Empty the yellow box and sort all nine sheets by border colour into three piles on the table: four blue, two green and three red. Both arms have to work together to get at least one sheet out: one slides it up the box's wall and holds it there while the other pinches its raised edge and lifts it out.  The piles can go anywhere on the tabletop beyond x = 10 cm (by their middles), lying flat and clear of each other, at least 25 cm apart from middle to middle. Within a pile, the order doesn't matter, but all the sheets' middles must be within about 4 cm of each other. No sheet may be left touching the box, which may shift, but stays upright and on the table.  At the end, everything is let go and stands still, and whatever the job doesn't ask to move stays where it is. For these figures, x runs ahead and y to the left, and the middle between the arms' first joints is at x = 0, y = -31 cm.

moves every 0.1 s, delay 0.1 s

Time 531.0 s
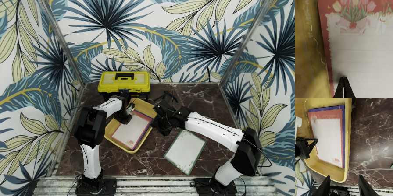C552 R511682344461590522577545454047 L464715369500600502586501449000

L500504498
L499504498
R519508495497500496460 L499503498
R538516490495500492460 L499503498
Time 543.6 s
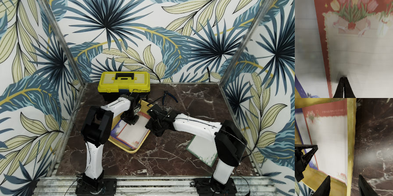C552 R504698350462590523576544453046 L475716367498600499586501450000

L519504486494501491500
L521504485493501491500
L521505484493501491500
L521506484492500491500
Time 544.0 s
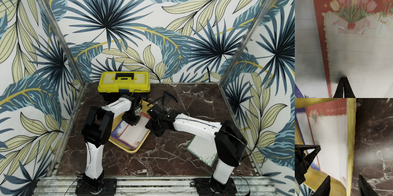C552 R504698350462590523576544453046 L478716365503600497586496450000

R500500501 L521507484492500491500
R500500503500499500500 L520507485492500491500
R500500503 L519507485492501491500
R500500503 L519507485492501492500
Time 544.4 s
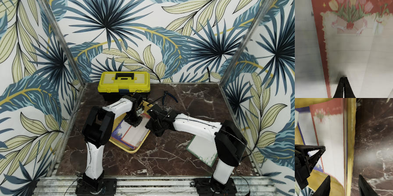C552 R504698350462590523576544453046 L483715363510599493586488450000

R499500502 L519507486493501492500
R498500502 L519507486493500492500
R498499502 L515507488494500494500
R498499502 L512507490494500495500
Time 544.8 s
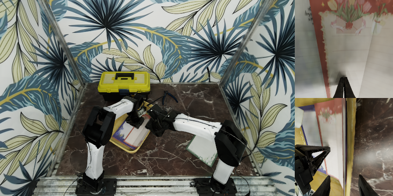C552 R504698350462590523577544454046 L487715360517598489585480451000

R498499502 L508507492495501497500
R498499502 L506507493496501498500
R498500502 L505507494496501499500
L504507494497501499500
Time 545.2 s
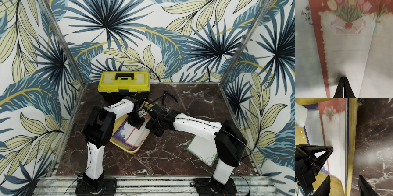C552 R504697350462590523577545454046 L489715359520597488584477451000

R500502501 L504507495497501500500
L503507495497501500500
L503507495497501500500
L503507495497501500500
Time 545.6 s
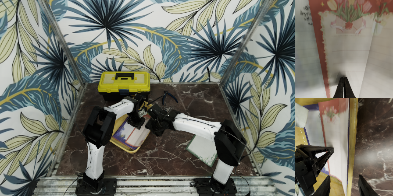C552 R504698350462590522577544454046 L489715359520597487584476451000

L503507495497501500500
R500500500500500500460 L503507495497501500500
R500500500500500500460 L502507495497501500500
R500500500500500500474 L502507495497501500500
L502507495497501500500
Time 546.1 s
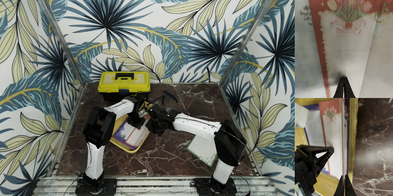C552 R504698350462590522577544454002 L489715359520597487584476451000

L502507495497501500500
L502507495497501500500
L502507495497501500500
L502507495497501500500
L502506496497501500500
L502507495497501500500
L502507495497501500500
L502507495497501500500
L502507495497501500500
L502507496497501500500
L502507496497501500500
L502507495497501500500
L502506496497501500500
L499493497498501501500
L497479499498501502500
